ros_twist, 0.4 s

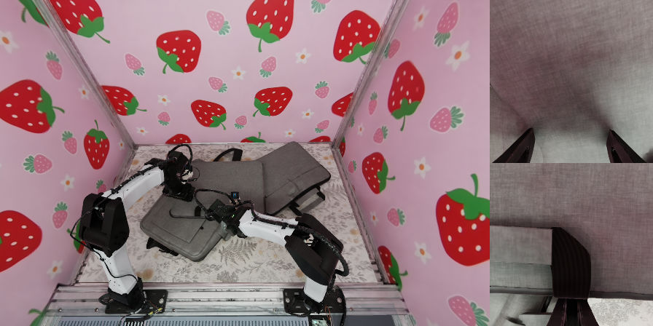R 267 -33 57, 46 5 -89, 2 -100 -4, 13. L 371 194 80, 10 -4 -99, -28 -96 1, 70. Camera -92 -88 879, 63 1 -78, 0 -100 -2

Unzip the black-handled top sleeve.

right_twist: {linear: {x: 0.000, y: -0.057, z: 0.000}, angular: {x: 0.01, y: 0.00, z: -0.01}}
right_gripper: {position: 0.008}
left_twist: {linear: {x: 0.000, y: 0.000, z: 0.000}, angular: {x: 0.00, y: 0.00, z: 0.00}}
left_gripper: {position: 0.070}
